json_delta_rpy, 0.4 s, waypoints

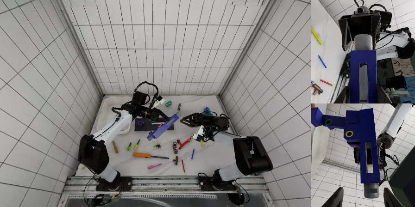R 267 -99 294, -1 100 7, -36 -7 93, 52. L 259 0 311, -24 -94 -23, -45 -10 89, 32. Camera -120 61 893, 65 0 -76, 0 -100 0

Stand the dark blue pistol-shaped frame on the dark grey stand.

{"right": {"position": {"x": -9.0, "y": 50.9, "z": 9.8}, "rotation": {"roll": 0.8, "pitch": -6.2, "yaw": 3.3}}, "left": {"position": {"x": 0.6, "y": 0.0, "z": -0.6}, "rotation": {"roll": 0.2, "pitch": -0.2, "yaw": 0.2}, "grip": 0.00}}
